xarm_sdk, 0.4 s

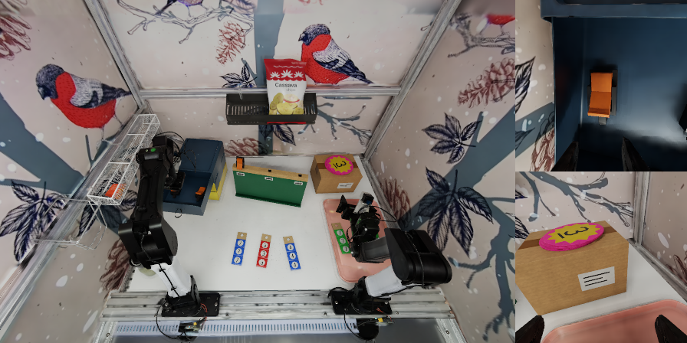R 362 -352 127, 97 -20 -15, -22 -97 -9, 96. L 368 399 230, 22 21 -95, -5 -97 -22, 35. Camera -116 61 899, 64 0 -77, -1 -100 -1
right.set_servo_cartesian([361.6, -352.5, 127.0, -147.9, -79.7, -44.4])
right.set_gripper_position(850)
left.set_servo_cartesian([368.2, 398.7, 230.2, -166.9, -11.7, -5.5])
left.set_gripper_position(310)

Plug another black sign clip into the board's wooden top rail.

right.set_servo_cartesian([361.6, -352.5, 127.1, -147.9, -79.7, -44.4])
left.set_servo_cartesian([380.6, 403.7, 233.0, -165.6, -14.6, -6.4])
left.set_gripper_position(301)
